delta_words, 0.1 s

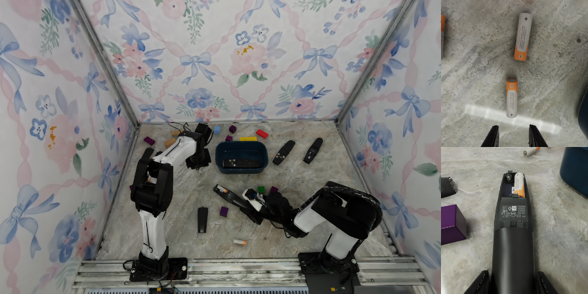R 86 865 346, -72 50 47, 55 0 84, 39. L -116 817 521, -4 98 21, 97 -1 25, 29. Camera 882, -2 80 61, 100 2 0

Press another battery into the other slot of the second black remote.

R right 0 tipaway 0 close 39 L left 1 down 24 near 1 tipnear 1 tipleft 1 open 1
